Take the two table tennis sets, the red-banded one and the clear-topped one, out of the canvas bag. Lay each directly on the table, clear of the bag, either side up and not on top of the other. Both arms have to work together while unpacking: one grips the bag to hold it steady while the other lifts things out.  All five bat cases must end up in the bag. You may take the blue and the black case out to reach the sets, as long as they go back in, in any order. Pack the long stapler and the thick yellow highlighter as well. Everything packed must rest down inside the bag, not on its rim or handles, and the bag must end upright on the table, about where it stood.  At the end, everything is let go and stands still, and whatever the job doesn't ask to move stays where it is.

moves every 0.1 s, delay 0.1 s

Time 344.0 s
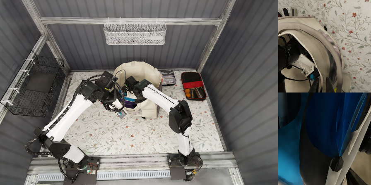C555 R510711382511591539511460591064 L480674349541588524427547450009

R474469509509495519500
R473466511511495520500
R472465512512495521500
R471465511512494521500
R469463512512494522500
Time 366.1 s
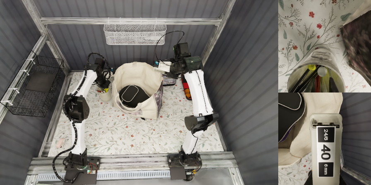C555 R542658396474579556519448583023 L445713408512597523576506435019

R447463497521471501490
R447469495519471502490
R446474494517471502490
R460476498515478503490
R460485498511479503490
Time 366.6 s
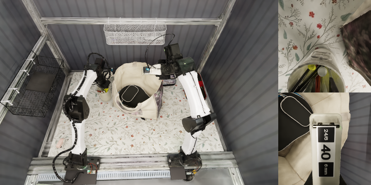C555 R525656391459575551491441580023 L445713408512597523576506435019

R459493499508479503490
R462495501507482503490
R459504499504480503490
R459510497501479503490
R463509497501481503490
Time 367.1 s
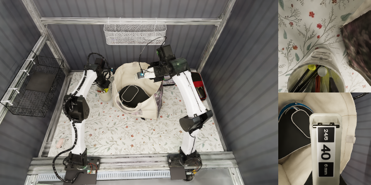C555 R514659387450576542474441577023 L445713408512597523576506435019

R464517496499480502490
R467522495499480501490
R470521495499481502490
R473529496497481500490
R474535498497481499490
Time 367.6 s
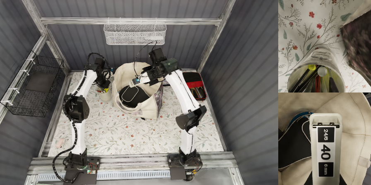C555 R506669385446580526458448574023 L445713408512597523576506435019

R476540499496482498490
R477543501497484496490
R477541504499485495490
R479533505501488496490
R480534510503491493490
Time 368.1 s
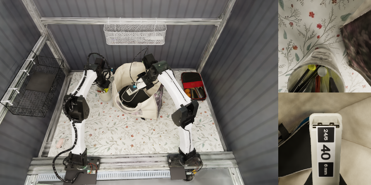C555 R501685384451586511442458570023 L445713408512597523576506435019

R482536515505494490490
R485529516506495492490
R485529520508497490490
R486526523510498489490
R487518521510498492490
